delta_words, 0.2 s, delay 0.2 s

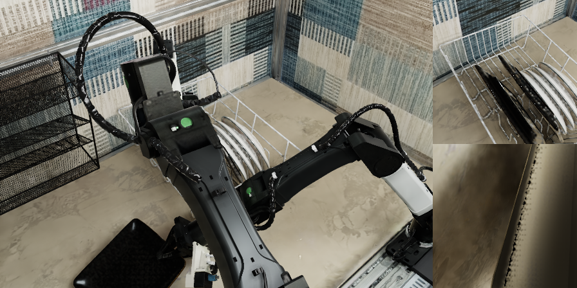R -108 823 574, -80 58 -16, -52 -80 -29, 8. L -75 472 639, 0 43 90, 100 -4 2, 37. Camera 910, 0 66 75, 100 -1 0

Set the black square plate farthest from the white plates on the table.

R left 25 down 5 near 2 tipnear 1 cw 4 tipleft 12 close 8 L left 2 down 89 away 28 tipnear 10 ccw 10 tipright 24 close 1
